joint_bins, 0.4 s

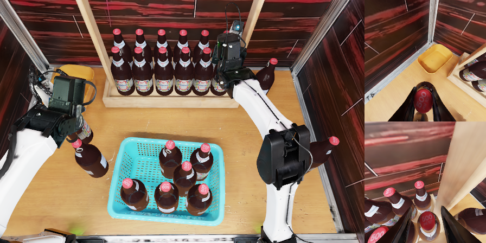R joints 16 124 111 -9 28 14, 623 -208 259, 91 -23 -35, -26 -96 -5, 56. L joints -13 82 74 -42 -41 -40, 379 328 263, 61 54 -58, 67 -74 0, 29. Camera -7 -12 867, 48 -4 -88, -1 -100 3

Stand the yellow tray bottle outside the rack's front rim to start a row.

137 117 149 87 150 142 153 133 117 120 159 177 176 0
